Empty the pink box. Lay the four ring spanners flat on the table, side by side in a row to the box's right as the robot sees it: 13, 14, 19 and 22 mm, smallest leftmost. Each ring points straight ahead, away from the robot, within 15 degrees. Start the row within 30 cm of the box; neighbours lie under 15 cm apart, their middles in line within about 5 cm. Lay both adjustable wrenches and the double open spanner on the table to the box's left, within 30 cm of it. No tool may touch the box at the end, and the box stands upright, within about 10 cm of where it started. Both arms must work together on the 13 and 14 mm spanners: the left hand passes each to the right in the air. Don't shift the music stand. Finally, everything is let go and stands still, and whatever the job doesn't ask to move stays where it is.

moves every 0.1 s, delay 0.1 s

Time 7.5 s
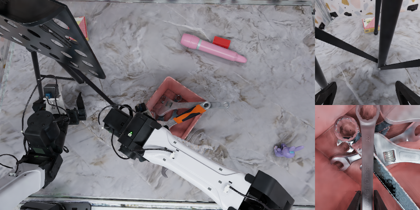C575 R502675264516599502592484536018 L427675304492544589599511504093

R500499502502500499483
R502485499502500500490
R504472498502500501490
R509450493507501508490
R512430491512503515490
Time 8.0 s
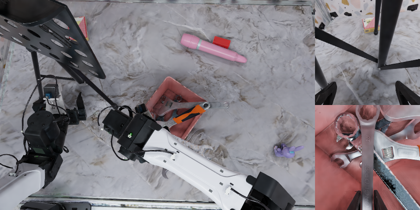C575 R503671263515599503592485536018 L427675304492544589599511504093

R520418491517505521490
R525418493519506523490
R542440513515509515490
R555460532512511508490
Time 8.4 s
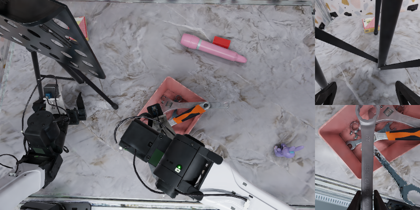C575 R509647258493598517594500533018 L427675304492544589599511504093

R567483549508512503490
R573496555507510501490
R571504552507507502490
R564507552509504504490
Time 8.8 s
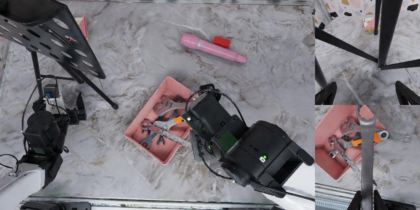C575 R536641270494597524599503515018 L427675304492544589599511504093

R560514554510502505490
R558520556511501505490
R555528557511501506490
R553532558513501506490
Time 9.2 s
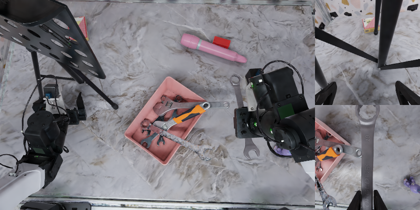C575 R560649281493596526600506504018 L427675304492544589599511504093

R550539558514501506490
R549546559514501505490
R543552556514502504490
R539553554515502504490
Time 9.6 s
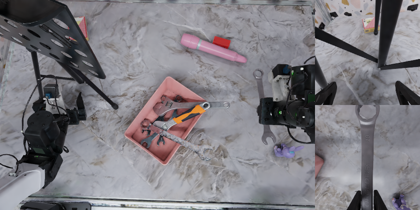C575 R578666291491595530599510496018 L427675304492544589599511504093

R526546546514500502490
R517539539514499501490
R508527533513498500490
R505519528512498500490
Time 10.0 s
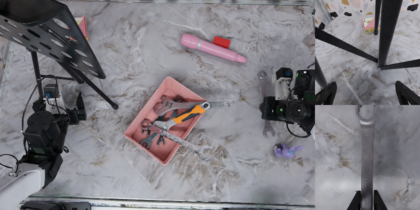C575 R584682296490594533599513495018 L427675304492544589599511504093

R504513524510499500490
R503510521509499500490
R503506518508499500490
R503503516507499500490
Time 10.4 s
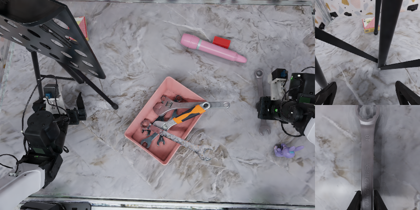C575 R584686298489592537599513497018 L427675304492544589599511504093

R504501515506500500490
R504501514505500500490
R504501513505500500490
R504500511504500500490
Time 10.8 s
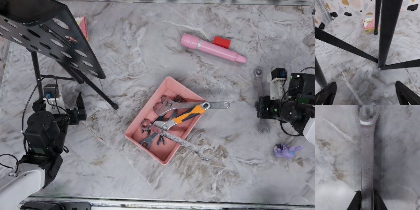C575 R584687300489592538599513497018 L427675304492544589599511504093

R503498509504500499490
R502498506
R501499503
hold
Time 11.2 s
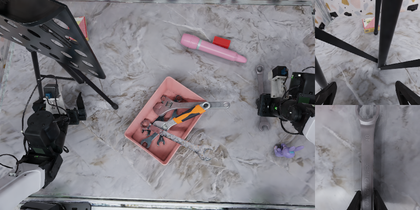C575 R585686302489590542599513498018 L427675304492544589599511504093

hold
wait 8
R500500499499500500519
R500500499499500500519
R500500499499500500516
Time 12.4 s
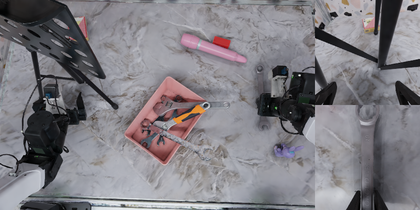C575 R585686302490590542599512498035 L427675304492544589599511504093

hold
hold
hold
R500480499
R500460500
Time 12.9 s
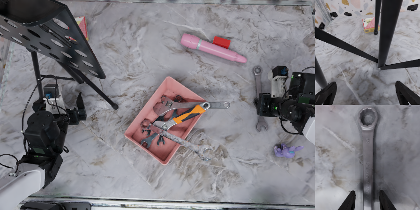C575 R585686302489591541599513498035 L427675304492544589599511504093

R497438499
R493424496501499500500
R478424484495490496500
R465431473488481493500
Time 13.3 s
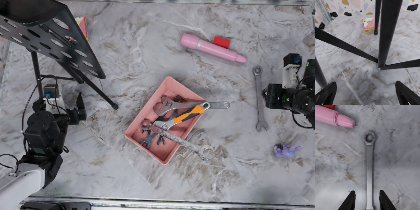C575 R585664305491589545599511499035 L427675304492544589599511504093

R448443462482473490500
R443452452479470488500
R439467445477469486506
R438479443475469485506
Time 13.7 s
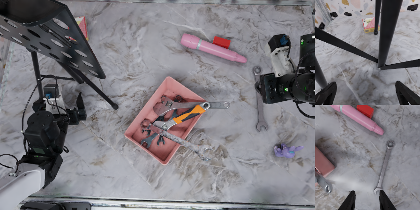C575 R564643300487594533596503529037 L427675304492544589599511504093

R436496443477471485506
R437504445481472485500
R437511447486473487500
R437511453491474490500
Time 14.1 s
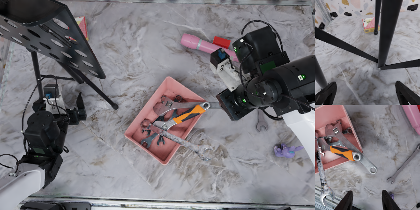C575 R539642285491599511579500561043 L427675304492544589599511504093

R439514459493476492500
R440517464495477494500
R450519472495483494505
R459519477495488495505
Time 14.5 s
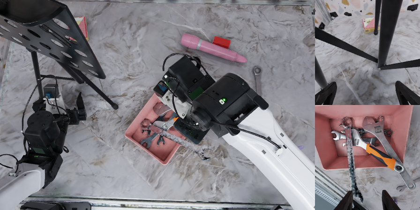C575 R517647274495600503558500581045 L427675304492544589599511504093

R476518486495494495500
R488519491495499494500
R498513495496501495500
R500507496497502497500
